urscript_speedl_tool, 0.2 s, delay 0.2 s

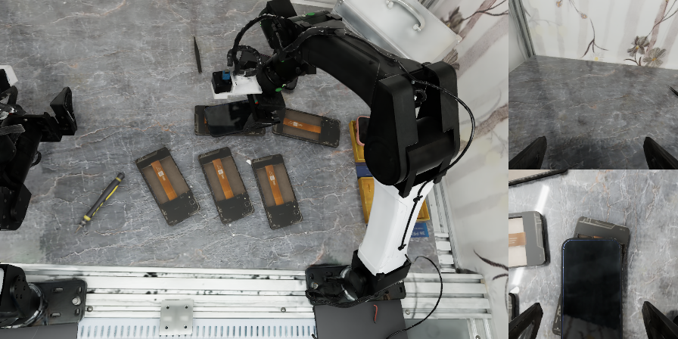R 77 648 385, -42 90 -11, -28 -2 96, 93. L -308 609 355, 1 23 97, 99 -10 1, 94. Camera 707, 14 93 35, 99 -15 0

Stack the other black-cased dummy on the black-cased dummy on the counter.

speedl(in_tool([-0.012, 0.004, 0.025, 0.01, 0.01, 0.01]), a=5) # right
rq_move(0) # right
speedl(in_tool([0.000, 0.000, 0.000, 0.00, 0.00, 0.00]), a=5) # left
rq_move(0) # left
